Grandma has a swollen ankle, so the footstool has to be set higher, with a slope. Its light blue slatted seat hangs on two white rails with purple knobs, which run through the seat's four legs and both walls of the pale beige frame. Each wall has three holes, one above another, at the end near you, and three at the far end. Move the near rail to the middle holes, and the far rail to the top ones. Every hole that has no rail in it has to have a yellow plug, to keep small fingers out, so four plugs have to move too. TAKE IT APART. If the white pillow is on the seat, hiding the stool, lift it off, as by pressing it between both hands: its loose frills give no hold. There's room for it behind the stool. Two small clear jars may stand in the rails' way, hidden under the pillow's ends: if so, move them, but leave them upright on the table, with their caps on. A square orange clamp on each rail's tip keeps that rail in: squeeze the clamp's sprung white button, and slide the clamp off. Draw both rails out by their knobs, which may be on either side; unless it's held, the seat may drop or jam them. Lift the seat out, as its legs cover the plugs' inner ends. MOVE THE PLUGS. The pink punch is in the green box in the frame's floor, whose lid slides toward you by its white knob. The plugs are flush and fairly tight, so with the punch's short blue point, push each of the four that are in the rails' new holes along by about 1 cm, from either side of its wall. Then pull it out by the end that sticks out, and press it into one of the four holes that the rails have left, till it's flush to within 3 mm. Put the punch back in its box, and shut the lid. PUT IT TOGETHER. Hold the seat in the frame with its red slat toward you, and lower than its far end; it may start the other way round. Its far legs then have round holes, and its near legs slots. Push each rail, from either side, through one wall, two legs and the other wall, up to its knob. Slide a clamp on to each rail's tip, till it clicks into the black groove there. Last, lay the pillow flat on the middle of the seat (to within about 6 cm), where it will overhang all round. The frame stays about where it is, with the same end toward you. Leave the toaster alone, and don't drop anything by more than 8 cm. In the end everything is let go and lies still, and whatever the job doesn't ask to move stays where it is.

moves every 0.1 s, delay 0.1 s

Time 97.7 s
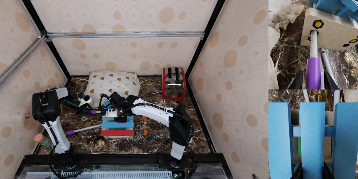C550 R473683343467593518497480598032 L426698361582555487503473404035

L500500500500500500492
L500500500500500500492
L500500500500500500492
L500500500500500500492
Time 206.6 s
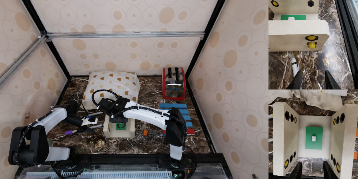C550 R479677340494593536600504507039 L439695330569572496495498400040

R515508497503474502500 L510502505501496498500
R509508499504473505500 L505499507501496497500
R505507499504471506500 L504500504501498497500
R504506498505470507500 L504500503
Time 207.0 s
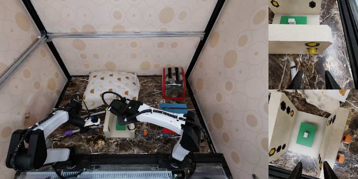C550 R488676338486591538596503528039 L441696330569572498499498400040

R503505497505470508500 L504500502
R504505497505470508500 L503500501
R503504496505469508500 L502500500
R503504496505469508500
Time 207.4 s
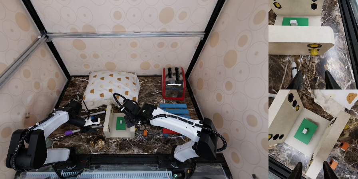C550 R493677337473589538587505549039 L442696331570571499500499400040

R503505495505468508500
R503505494505467508500
R503504493505467508500
R502503491505466509500
